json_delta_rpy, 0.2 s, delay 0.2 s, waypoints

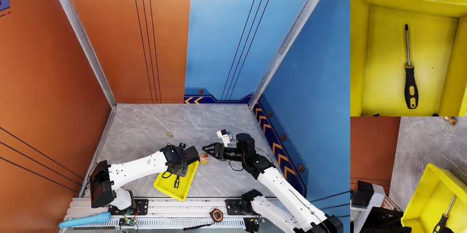R 216 -98 217, 35 85 -39, 18 -47 -87, 62. L 150 51 143, 24 -6 -97, -29 -96 -2, 45. Camera -120 64 882, 64 0 -76, 0 -100 0

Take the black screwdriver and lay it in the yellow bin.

{"right": {"position": {"x": 0.5, "y": -0.2, "z": -0.2}, "rotation": {"roll": -0.6, "pitch": 0.2, "yaw": -0.2}}, "left": {"position": {"x": -1.9, "y": 2.4, "z": 5.8}, "rotation": {"roll": -0.9, "pitch": 0.2, "yaw": 0.2}, "grip": 0.49}}
